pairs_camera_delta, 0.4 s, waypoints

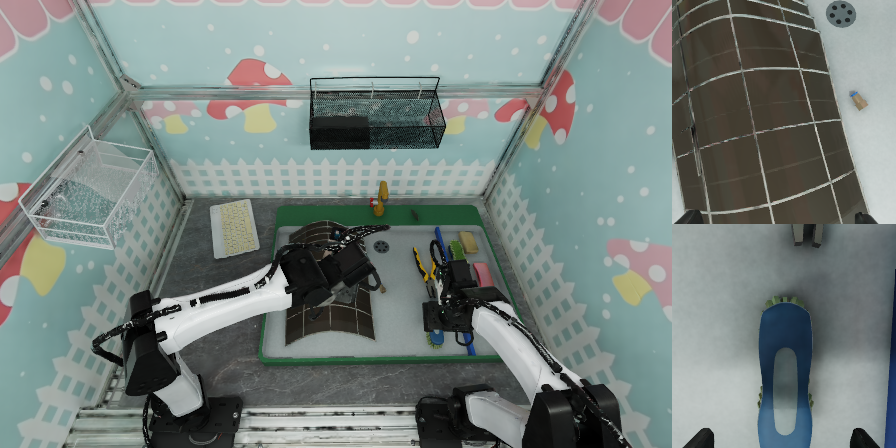R 268 253 830, -1 43 90, 100 4 -1, 68. L -4 128 745, 12 7 99, 97 18 -13, 72. Camera 878, 2 -64 -77

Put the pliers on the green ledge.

R: position x=+0 y=+15 z=+29 rotation rx=+0.4 ry=-0.6 rz=-0.3 grip=+1 | L: position x=+0 y=+0 z=+0 rotation rx=-0.3 ry=+0.0 rz=-0.5
